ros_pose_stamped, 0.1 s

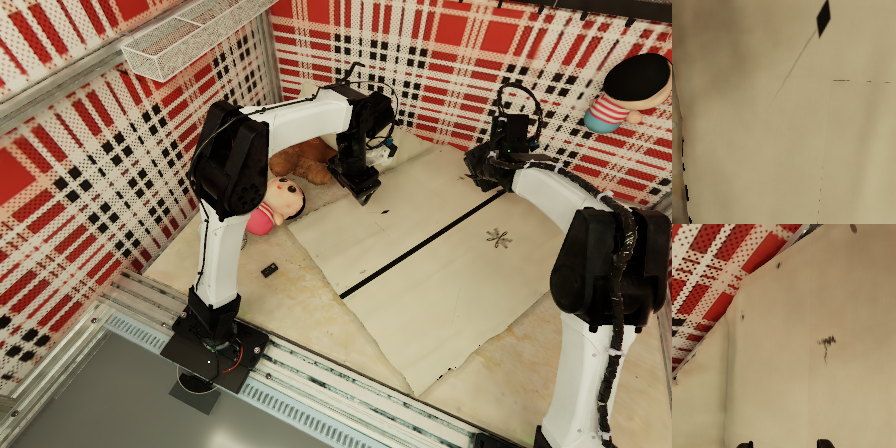R 583 -82 132, 72 21 -66, -38 -68 -63, 29. L 386 165 126, 10 -4 -99, -51 -86 -2, 69. Camera -116 -7 700, 55 24 -80, 40 -92 0
right_pose: {position: {x: 0.5826, y: -0.0823, z: 0.1317}, orientation: {x: -0.853, y: 0.318, z: -0.333, w: 0.247}}
right_gripper: {position: 0.0290}
left_pose: {position: {x: 0.3864, y: 0.1653, z: 0.1258}, orientation: {x: 0.963, y: -0.264, z: 0.056, w: 0.006}}
left_gripper: {position: 0.0692}

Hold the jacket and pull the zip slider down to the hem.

right_pose: {position: {x: 0.5795, y: -0.1209, z: 0.1109}, orientation: {x: -0.870, y: 0.316, z: -0.334, w: 0.177}}
right_gripper: {position: 0.0279}
left_pose: {position: {x: 0.4121, y: 0.1626, z: 0.1115}, orientation: {x: 0.961, y: -0.272, z: 0.046, w: 0.013}}
left_gripper: {position: 0.0698}
